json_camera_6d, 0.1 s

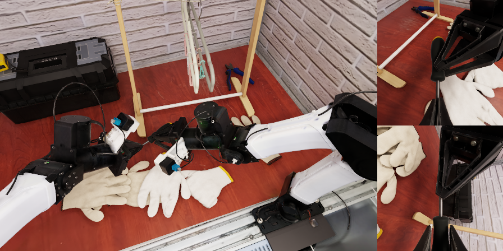R -86 36 675, -92 1 39, -26 -77 -58, 22. L -140 59 657, 64 -13 76, 66 60 -45, 4. Camera 721, 0 -59 -81
{"right": {"position": [-0.086, 0.036, 0.675], "rotation": [-0.295, 0.639, -0.710, -0.262, -0.769, -0.583], "gripper": 0.022}, "left": {"position": [-0.140, 0.059, 0.657], "rotation": [0.398, -0.791, -0.464, 0.661, 0.598, -0.453], "gripper": 0.004}}

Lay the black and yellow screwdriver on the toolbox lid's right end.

{"right": {"position": [-0.086, 0.035, 0.675], "rotation": [-0.294, 0.643, -0.707, -0.260, -0.765, -0.588], "gripper": 0.042}, "left": {"position": [-0.141, 0.057, 0.657], "rotation": [0.400, -0.789, -0.466, 0.661, 0.601, -0.450], "gripper": 0.000}}
